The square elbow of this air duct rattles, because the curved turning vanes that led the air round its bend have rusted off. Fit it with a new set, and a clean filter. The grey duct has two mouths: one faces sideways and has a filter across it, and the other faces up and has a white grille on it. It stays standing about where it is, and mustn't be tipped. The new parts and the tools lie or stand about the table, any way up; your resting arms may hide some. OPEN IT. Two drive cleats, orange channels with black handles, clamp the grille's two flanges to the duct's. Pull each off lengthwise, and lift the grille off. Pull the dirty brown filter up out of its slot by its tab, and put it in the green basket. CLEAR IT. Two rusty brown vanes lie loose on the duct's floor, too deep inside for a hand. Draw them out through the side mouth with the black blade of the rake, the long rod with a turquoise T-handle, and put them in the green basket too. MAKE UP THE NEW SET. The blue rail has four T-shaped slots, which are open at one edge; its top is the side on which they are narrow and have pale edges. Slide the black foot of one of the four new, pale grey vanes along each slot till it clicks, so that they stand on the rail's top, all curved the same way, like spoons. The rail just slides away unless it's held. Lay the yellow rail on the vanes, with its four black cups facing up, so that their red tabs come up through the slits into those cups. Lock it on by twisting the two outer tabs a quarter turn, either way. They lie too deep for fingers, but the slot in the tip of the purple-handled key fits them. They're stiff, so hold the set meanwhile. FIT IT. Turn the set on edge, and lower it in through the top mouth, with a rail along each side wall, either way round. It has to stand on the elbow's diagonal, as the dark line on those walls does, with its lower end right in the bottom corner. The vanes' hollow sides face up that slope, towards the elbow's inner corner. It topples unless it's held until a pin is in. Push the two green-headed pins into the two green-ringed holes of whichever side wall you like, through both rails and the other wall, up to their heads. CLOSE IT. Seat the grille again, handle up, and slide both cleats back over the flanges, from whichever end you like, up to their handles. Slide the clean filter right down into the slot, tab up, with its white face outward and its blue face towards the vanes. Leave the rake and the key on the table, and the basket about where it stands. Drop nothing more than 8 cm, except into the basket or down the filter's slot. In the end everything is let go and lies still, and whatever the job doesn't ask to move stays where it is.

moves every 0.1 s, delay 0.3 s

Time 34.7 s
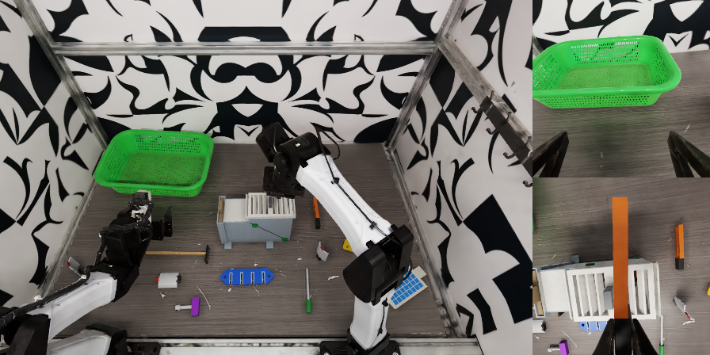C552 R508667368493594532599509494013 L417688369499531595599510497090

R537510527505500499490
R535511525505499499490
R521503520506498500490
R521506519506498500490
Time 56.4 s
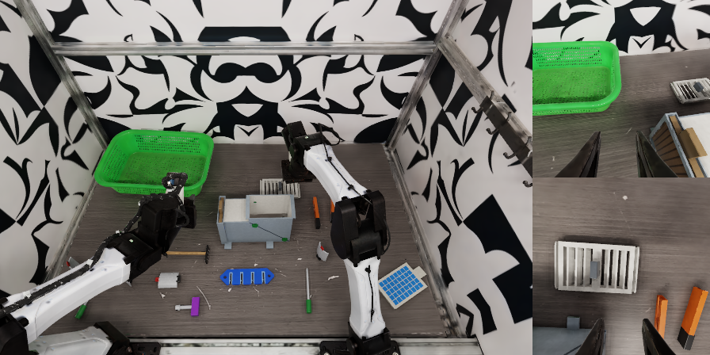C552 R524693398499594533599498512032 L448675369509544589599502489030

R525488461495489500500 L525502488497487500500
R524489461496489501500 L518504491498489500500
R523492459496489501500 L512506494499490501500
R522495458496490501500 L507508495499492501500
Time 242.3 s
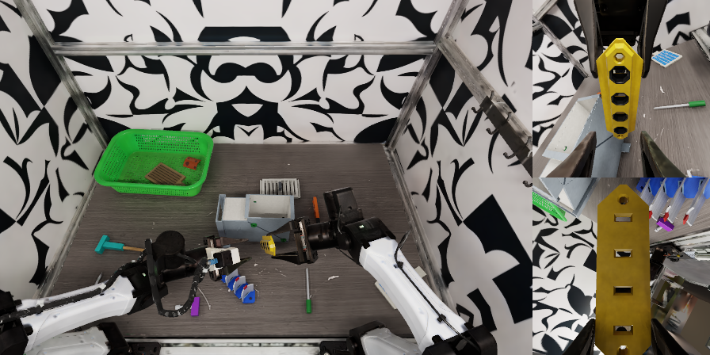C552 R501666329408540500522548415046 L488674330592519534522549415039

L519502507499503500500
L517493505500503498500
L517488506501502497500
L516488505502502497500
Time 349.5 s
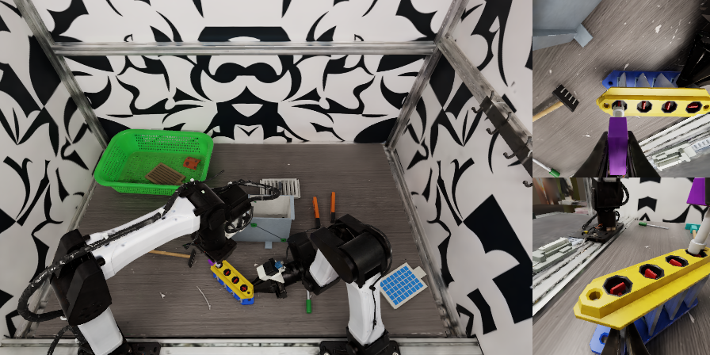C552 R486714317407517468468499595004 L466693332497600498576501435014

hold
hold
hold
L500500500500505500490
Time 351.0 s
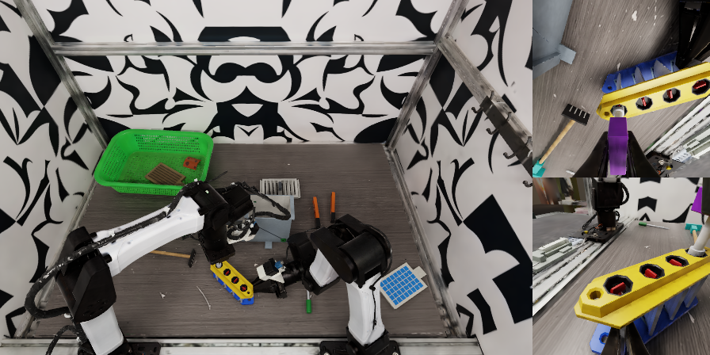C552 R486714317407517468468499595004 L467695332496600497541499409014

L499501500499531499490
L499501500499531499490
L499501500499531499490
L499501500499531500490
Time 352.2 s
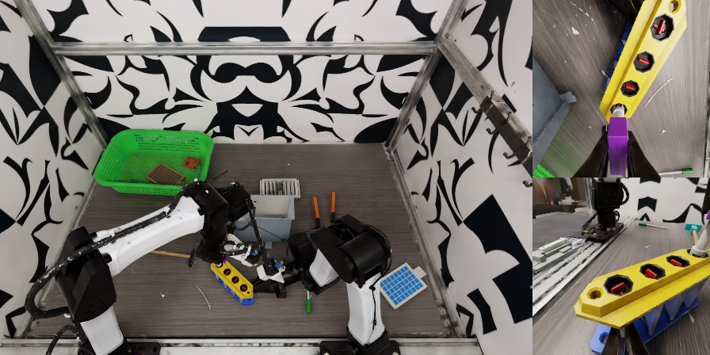C552 R486714317407517468468499595004 L467695333496600497461495408014

L499501500499531500490
L499501500499530500490
L499501500499525500490
L499501500499521500490
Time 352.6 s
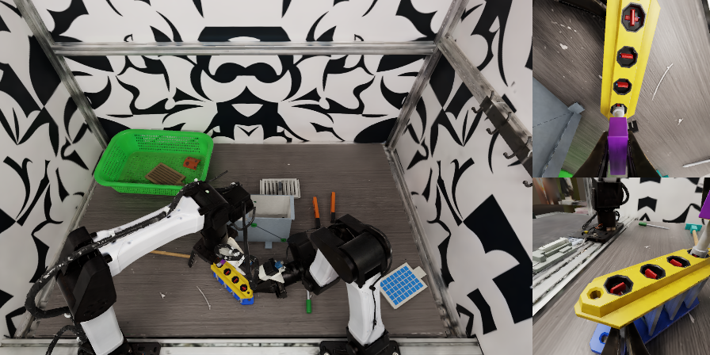C552 R486714317407517468468499595004 L467695333496600497439495421014

L499501500499515500490
L499501500500510500490
L499501500500506500490
L498501500500504501490
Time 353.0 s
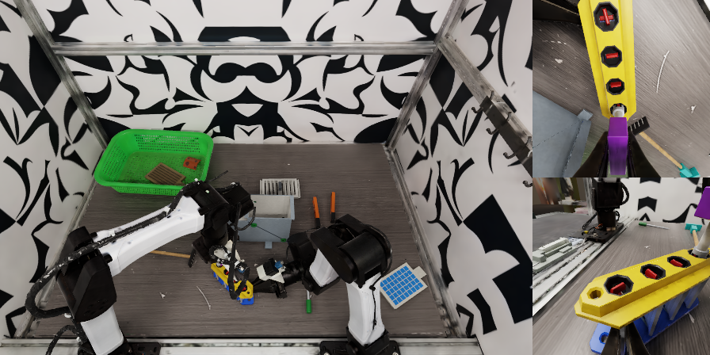C552 R486714317407517468468499595004 L467695333496600497424495436013

L498501500500503501490
hold
hold
hold
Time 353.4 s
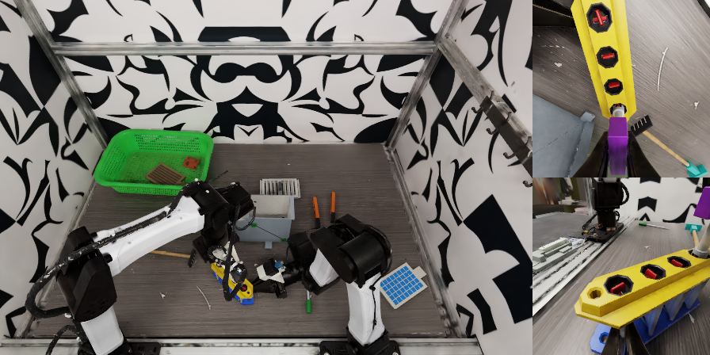C552 R486714317407517468468498595004 L467695333496600497420495440014

hold
hold
L499501499500496500490
L499501499500491500490
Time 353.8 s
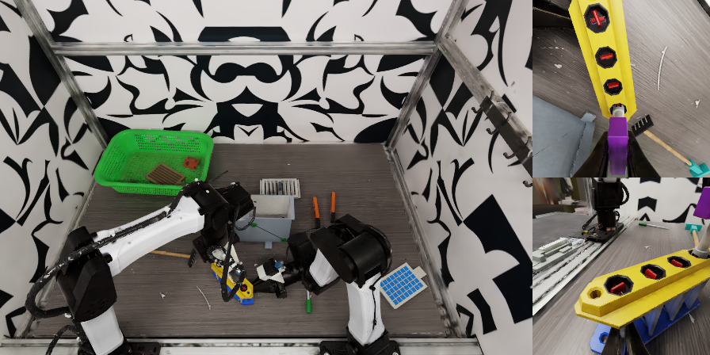C552 R486714317407517468468498595004 L467695333496600497419495441014

L499500499500490500490
L499498499500489500490
L499495499501492499490
L498492498502494498490
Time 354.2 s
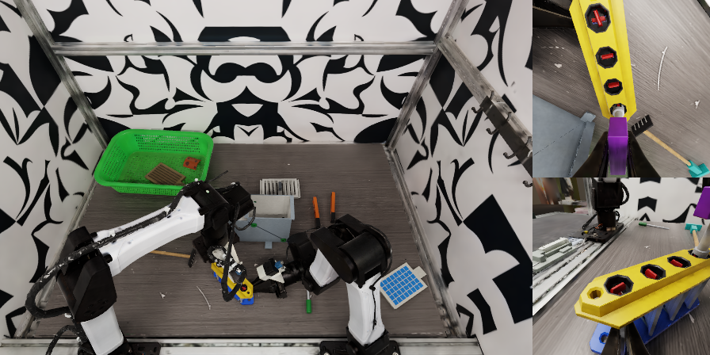C552 R486714317407517468468498595004 L467695333496600497420495440013

L498488498503495497490
L498484498503496497490
L497478499503496496490
L496473501503496496490
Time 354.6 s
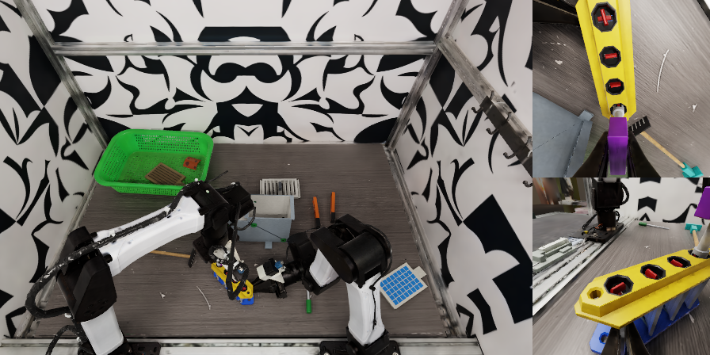C552 R486714317407517468468498595004 L467695333496600497424495436014

L488471504501493492490
L481471506498490488490
L470477505494486484490
L467485501490486482490
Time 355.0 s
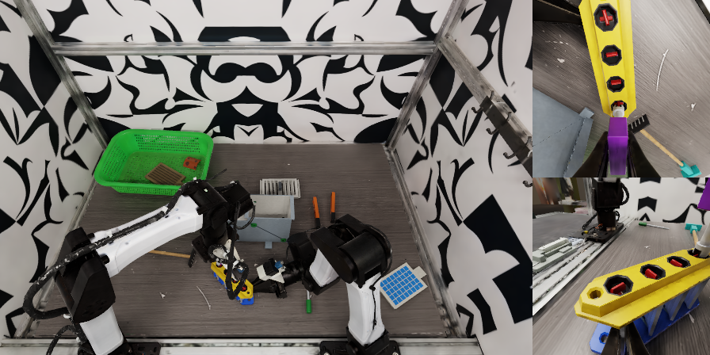C552 R486714317407517468468498595004 L467692333498600498424497435014

L469495495488486481490
L474499494488486479490
L479502494490486478490
L483501495492485477490
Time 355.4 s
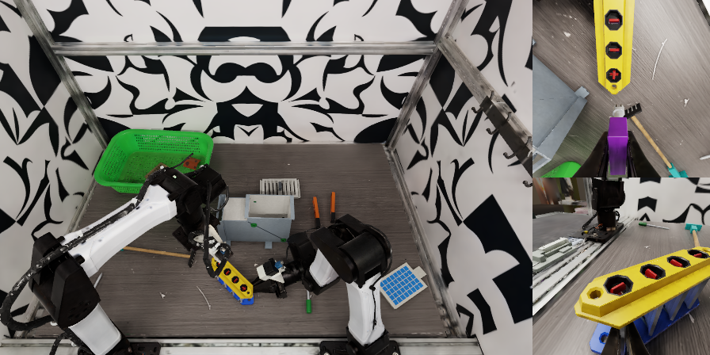C552 R486714317407517468468498595004 L456688337509599494435501424014

L486502496494484476490
L487502497495483476490
L488504497497483476490
L489504498498482477490
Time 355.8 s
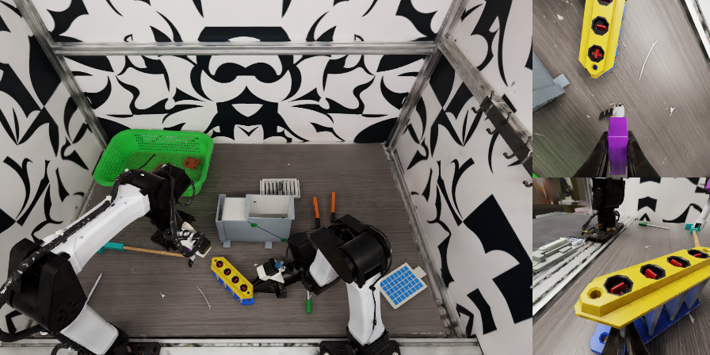C552 R486714317407517468468498595004 L445692337525596485449500414014

L491505498500482477490
L491504499501481477490
L492505498502481477490
L492505499502481478490
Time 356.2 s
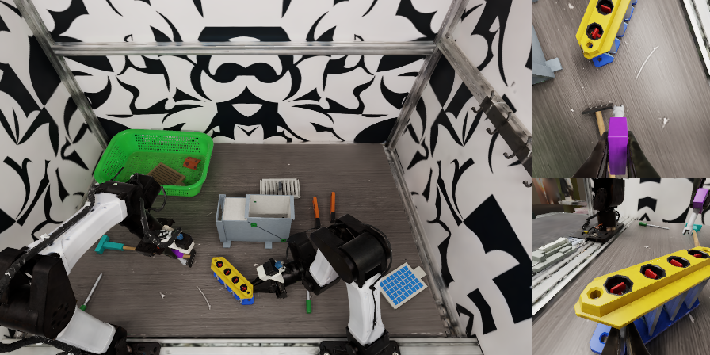C552 R486714317407517468468498595004 L437697335543589485467500405014

L494505498503481478490
L494505499504480479490
L495504498505479479490
L495503498506479480490
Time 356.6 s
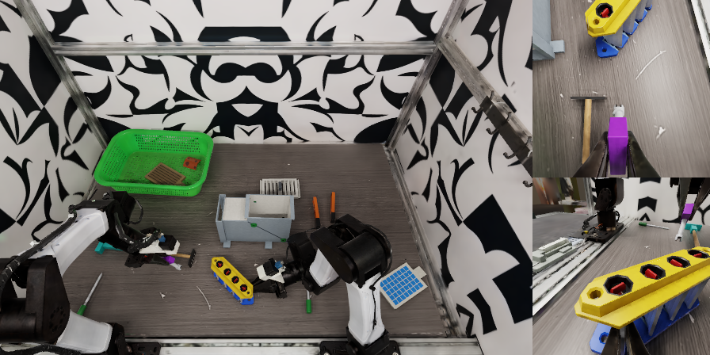C552 R486714317407517468468498595004 L430704332561579494491500400014

L496503498507478480490
L496504498507478481490
L497503499507478481490
L498501501507480482490
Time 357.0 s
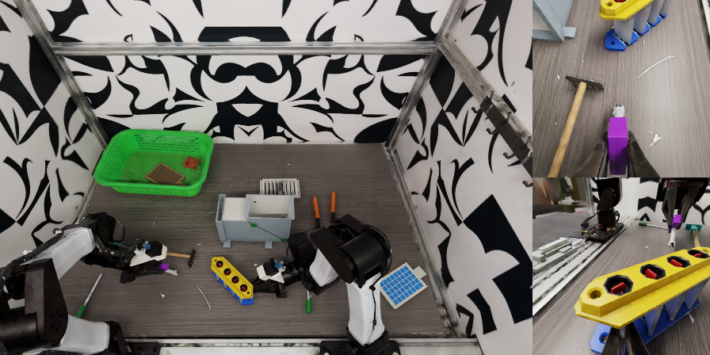C552 R486714317407517468468498595004 L427709329571570507510500400014

L499497503507484485490
L499495505508484486490
L499494506507484486490
L500494505506486488490
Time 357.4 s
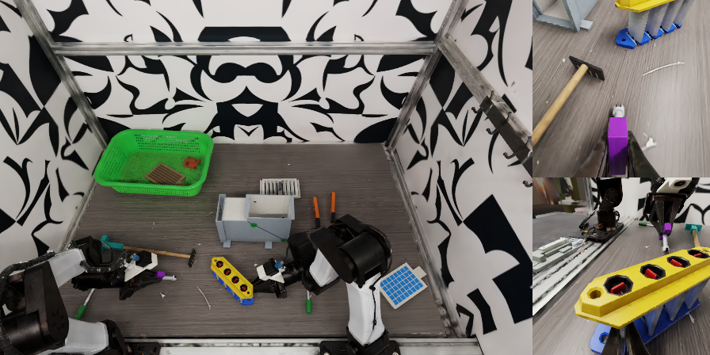C552 R486714317407517468468498595004 L424714326576560523530498405014

L500496507505491491490
L500498507505494494490
L500500507504496495490
L501502504502496495490
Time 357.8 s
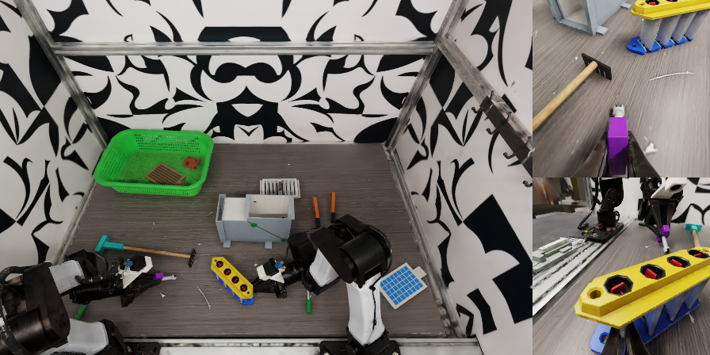C552 R486714317407517468468498595004 L424715326578552535542498409014

L500502503501497496490
L500501501501497497490
L500501500500497498490
hold
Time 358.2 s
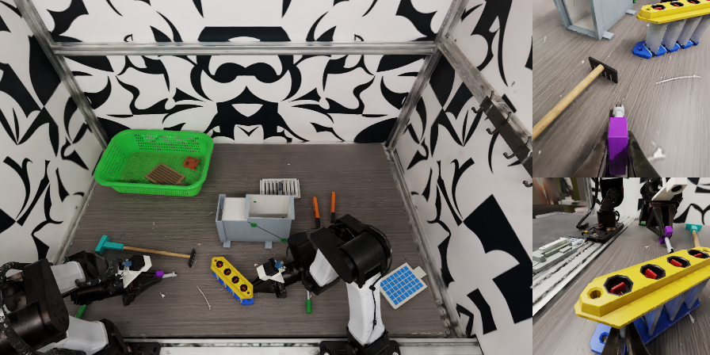C552 R486714317407517468468498595004 L424715327579549538543500410014

hold
hold
hold
hold
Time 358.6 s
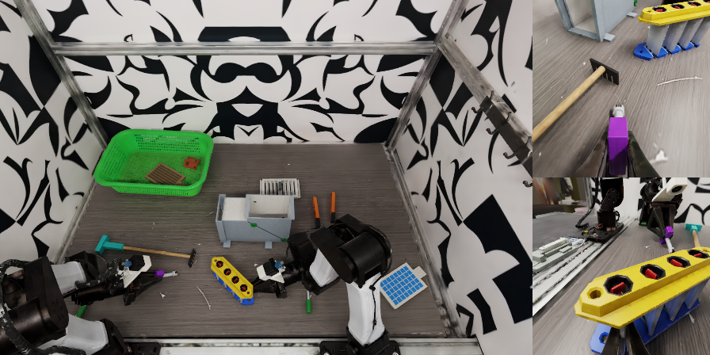C552 R486714317407517468468498595004 L424716328579547539544500410014

hold
L499500499500500501523
L499500499500500501523
L500500499500500501519
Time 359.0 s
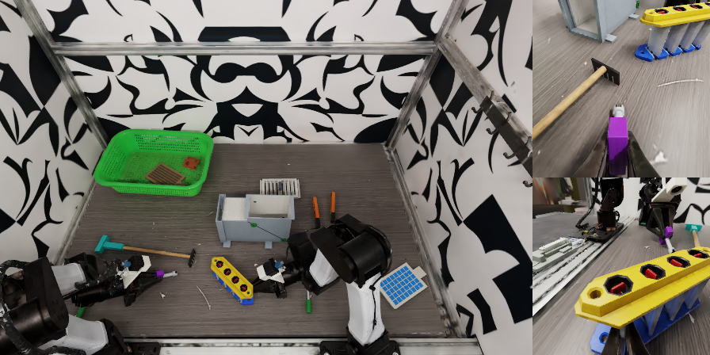C552 R486714317407517468468498595004 L424716328579546540545499411014

L501498500
L501497501
L501497501
L501498501
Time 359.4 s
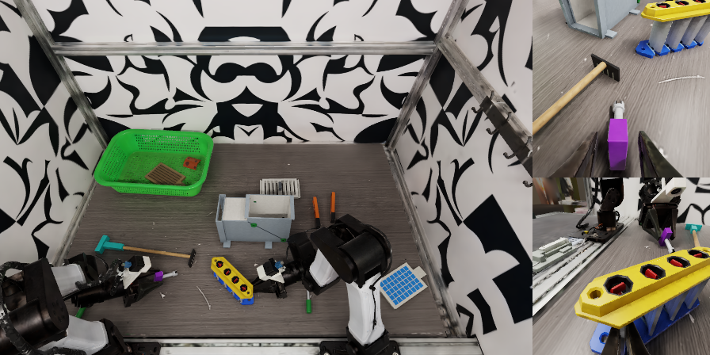C552 R486714317407517468468498595004 L423716327578548540546500411035

L501498501
L501498501
L501498501
L501498501
L501498501
L501498501
L501498501
L500498501
L500498501
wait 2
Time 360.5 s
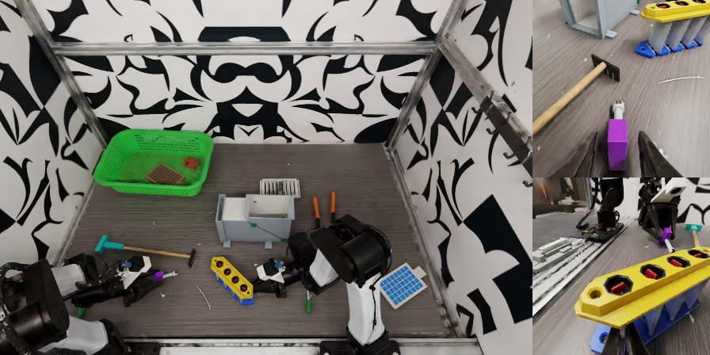C552 R486714317407517468468498595004 L423716327578548540546500411035

hold
hold
R497491503499501499498 L498497500
R495483506 L496494499
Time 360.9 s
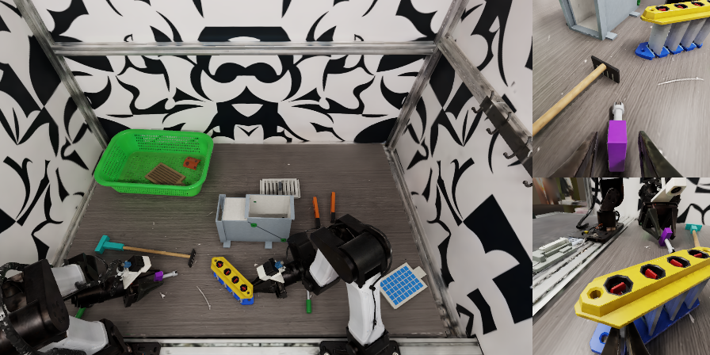C552 R486714317407517468468498595004 L424716327578547540546499411035

R488472513497502495497 L495493497
R482464519496503493497 L494492496
R475462523494505489497 L494493494
R473466520492506486497 L495493494
R474473515489507482497 L495493493
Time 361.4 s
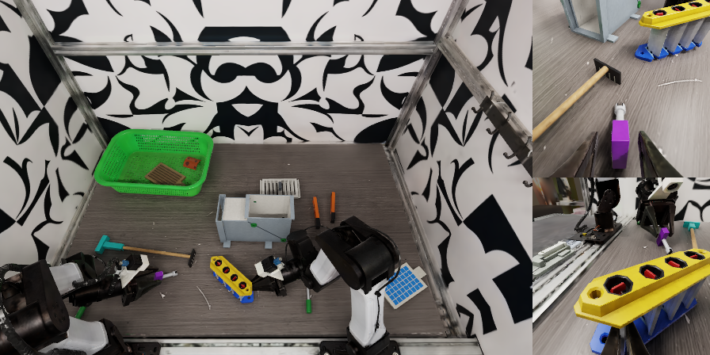C552 R484709320407520470470502595004 L422714328578547541546499411035

R474474513489508480497 L495493493
R477476510490509478497 L494493493
R479477507491510478497 L495494492
R484479503493510478497 L493495492496501502500
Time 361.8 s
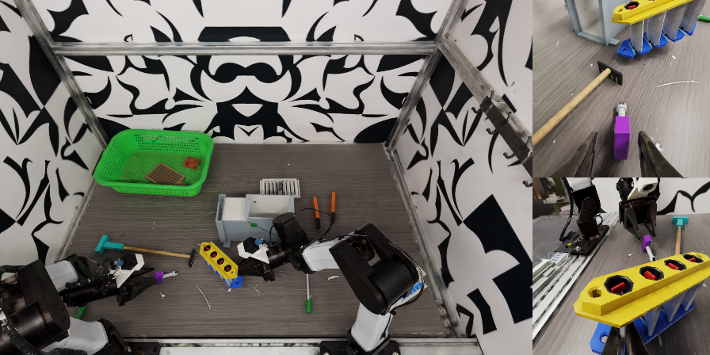C552 R476702325409531473476512596004 L421711327578546541547500412035

R487480501494511478497 L492496491493500503500
R490480500496511478497 L484499490488497507500
R491478499498511478497 L479503488484494510500
R495480497499511478497 L475507486481491512500
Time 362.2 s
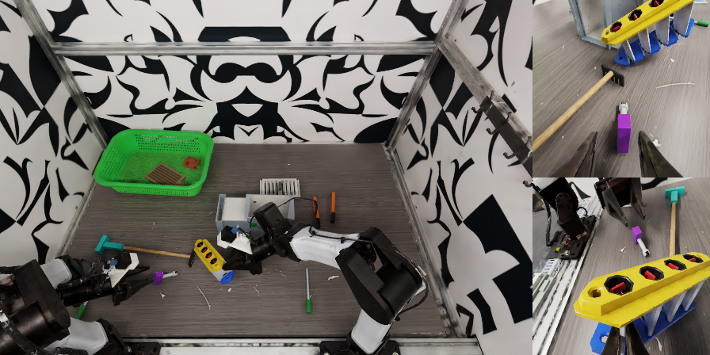C552 R470699327417550476489527596004 L419708327578546542548500412035

R499482495500511478497 L474510483477490512500
R503486494501511477497 L472512481476488512500
R506487494502511477497 L471512480475487512500
R508489494503511477497 L471512479475486513500
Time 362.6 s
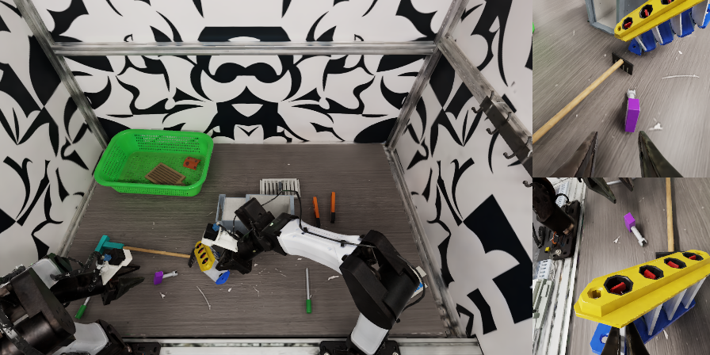C552 R466696326429568480504531595004 L412707326571556543554497416035

R510491494504511477497 L471511478475486513500
R511494495506511477497 L470511477476485513500
R512496495507511477497 L469511476476485513500
R514496497509510477497 L469510475477484513500
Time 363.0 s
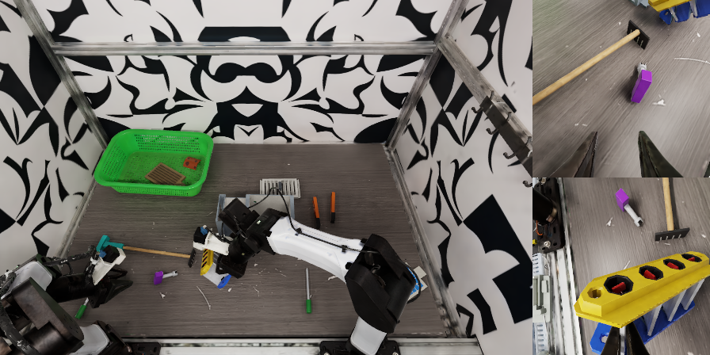C552 R468694322449585487521527594004 L403708322556572540567488427035

R516495498511510478497 L469509475477484513500
R517495500513509478497 L469507474477483514500
R518495501515509479497 L468506474478483514500
R518496502516508479497 L468505473478483514500
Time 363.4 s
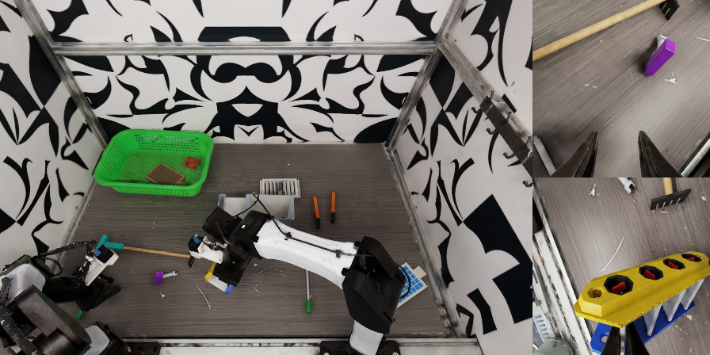C552 R472696319468595494532517593004 L396710318544583534577484438035

R518496503517507479497 L467504472479482515500
R518497505519506480497 L467503472479482515500
R519498506520505480497 L467501471479482516500
R520502506521504481497 L466500472480482516500
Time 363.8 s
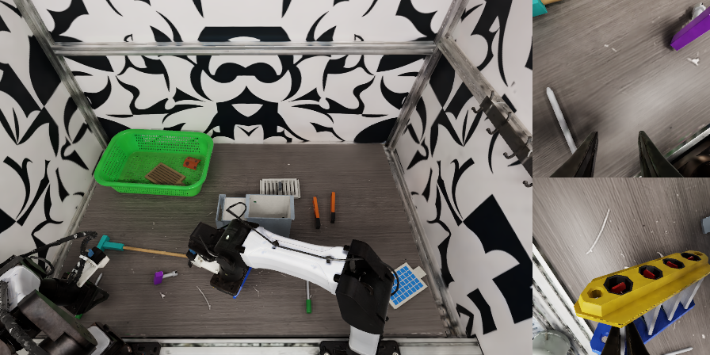C552 R476697316490599505538499592004 L388711313530592525587484454035

R519504507522503481497 L466499472481483517500
R518509508521501483497 L470499477484486515500
R518513508518500485497 L475499483488490514500
R519514508515500487497 L478499488491493512500
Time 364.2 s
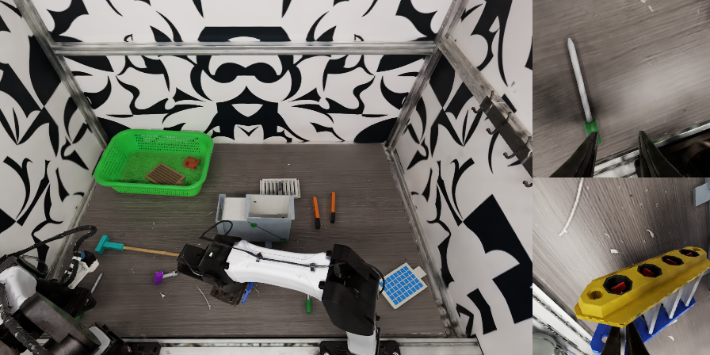C552 R481700315510598519538478590004 L380711307516598513595489471035

R515511508513500490498 L480499491493495511500
R507503508511500494497 L483499494494496509500
R504501508510499496498 L485499496496497508500
R503501507509499497497 L486499497497498507500
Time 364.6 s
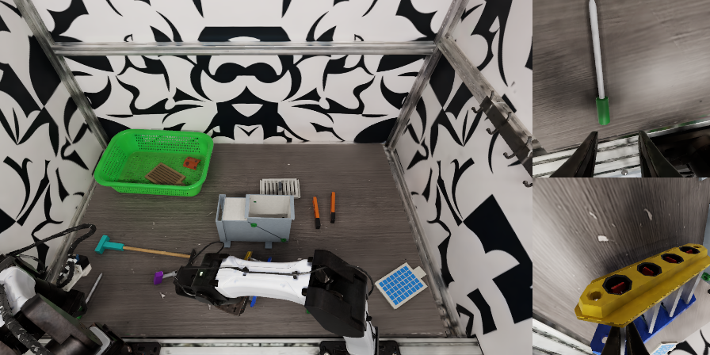C552 R486706314525592530533463587004 L376711303507600504598494480035

R505503507508499497497 L487499497497498507500
R505504506507499496498 L487499497497499507500
R505503506506499496498 L489499498498499506500
R504503505506499497497 L492499499499500504500
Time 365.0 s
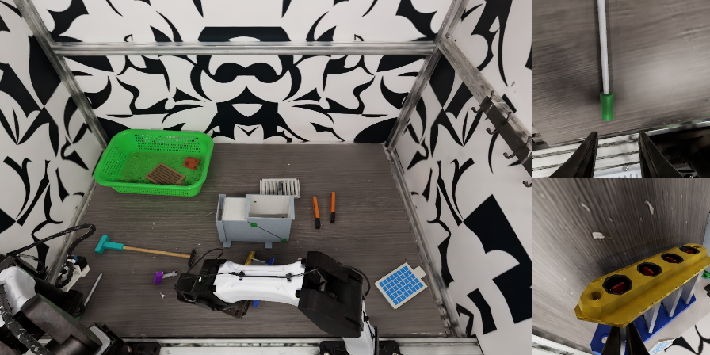C552 R488709314528590534531458586004 L375711302504600502598496483035

R504501505506499497497 L496499500
R504499505506499497497
R502497505506499498497
R502497505506499498497
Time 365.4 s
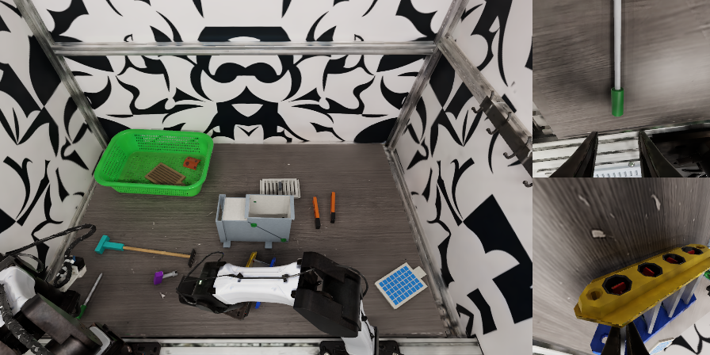C552 R489712314530589534530457585004 L372711301500600500599500484035

R503497505505499498497
R503496505505499498497
R502497504505499498497
R502497503504500499497
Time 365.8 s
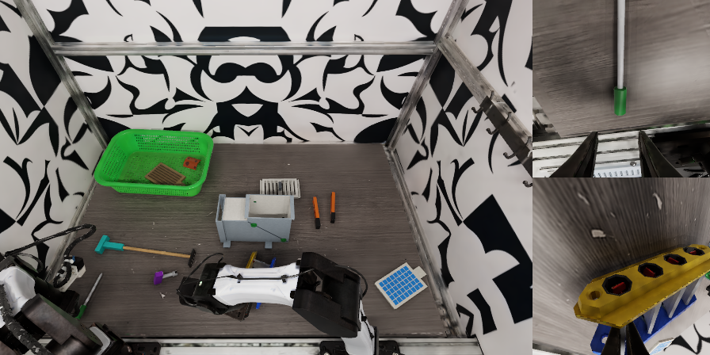C552 R489712315530589535530457585004 L372710301499600500599501484035

R502498502
R502498501
R501498501
hold
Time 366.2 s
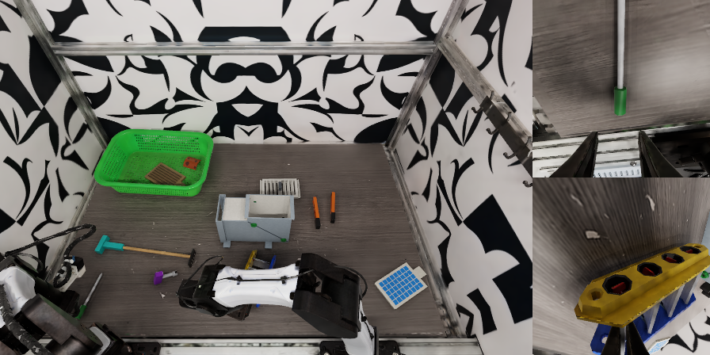C552 R489712315530587538529453584004 L372710301499600500599501484035

hold
hold
R501504499 L501505501
R501508499499500499497 L501510502
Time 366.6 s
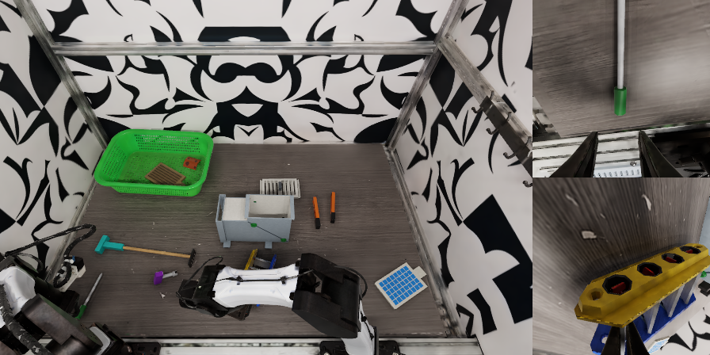C552 R489711316531587539529452583004 L372710301499600500599501484035

R501510499 L501515502
R500511500 L503520501
R498509500 L505523500499500497500
R497506500 L505521500499500497500
R497505500 L504518500
R497505500 L504517500
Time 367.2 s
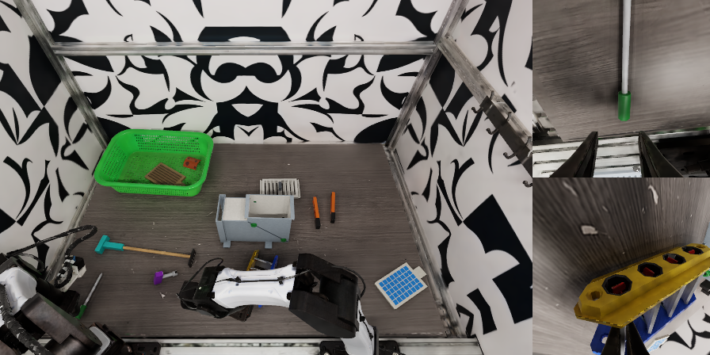C552 R491713316533586539528452583004 L371713302498600501599502483035

R497505500 L505517499
R497504500 L506518499
R497504500 L506516499
R498503500 L506513499
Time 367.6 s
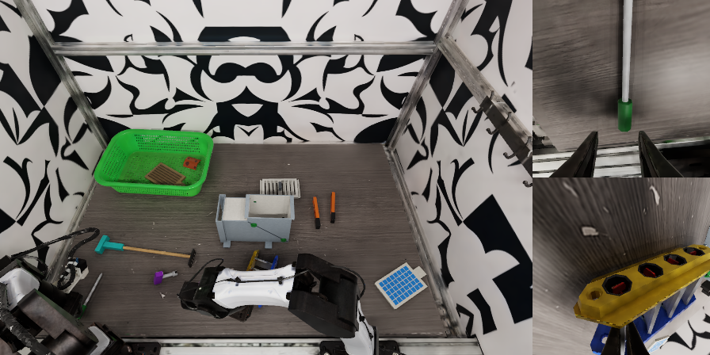C552 R490713316532586539528452583004 L371716302498600501599503483035

R499502500 L506510499
L506509498
L507509497499499497500
L506508497499499497500
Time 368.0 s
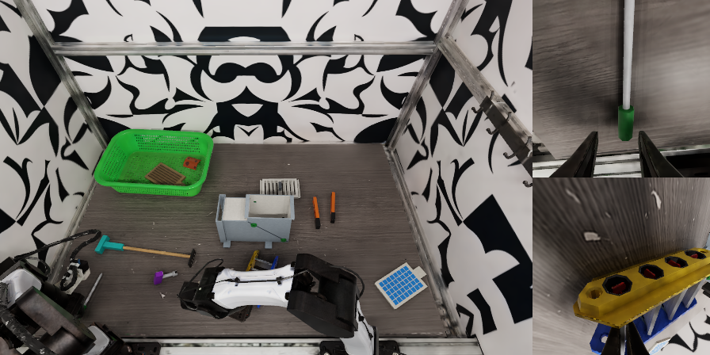C552 R490714316532586539528452583004 L371718303497600501599503483035

L504504499
hold
hold
hold
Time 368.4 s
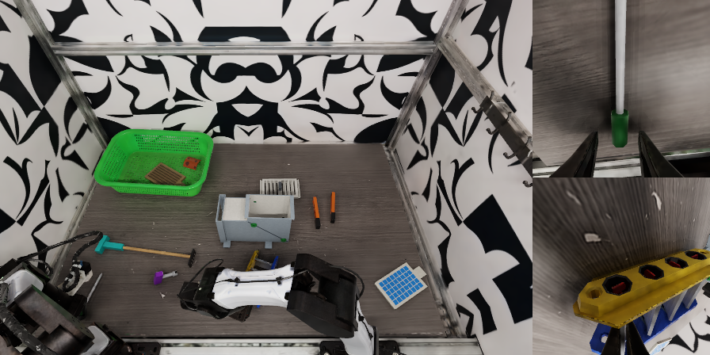C552 R490714316531586539529452583004 L372720302500600500599501484035

hold
R500500499499499500514 L500500499500500500465
R500500499499499500514 L500500499500500500465
R500500499499500500511 L500500499500500500485
